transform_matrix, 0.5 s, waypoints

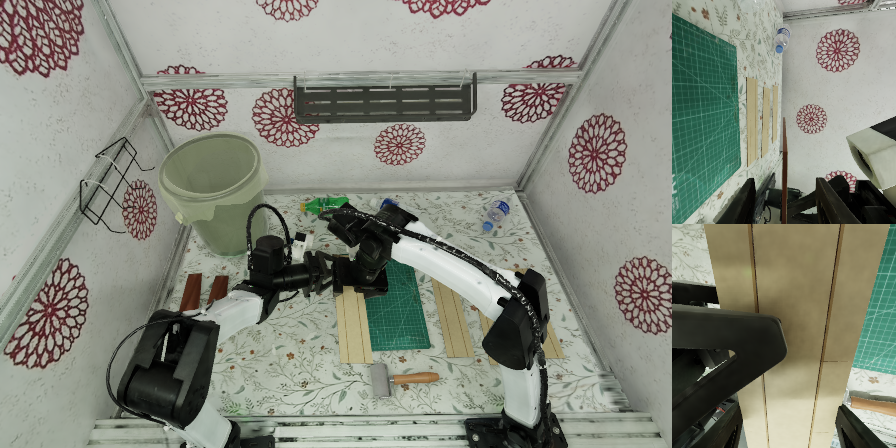R 274 20 184, 0 26 -97, 0 -97 -26, 67. L 339 40 179, 26 -93 -25, 0 -26 97, 42. Camera -104 68 878, 64 -3 -77, -7 -100 -2
right matrix: 1.000 0.000 0.003 0.274 0.000 -0.966 0.259 0.020 0.003 -0.259 -0.966 0.184; gripper: 0.067
left matrix: 0.966 0.002 0.258 0.339 0.250 -0.257 -0.934 0.040 0.065 0.967 -0.248 0.179; gripper: 0.042

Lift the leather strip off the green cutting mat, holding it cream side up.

right gripper: 0.061
left matrix: 0.966 -0.003 0.259 0.340 0.250 -0.255 -0.934 0.039 0.069 0.967 -0.245 0.181; gripper: 0.000
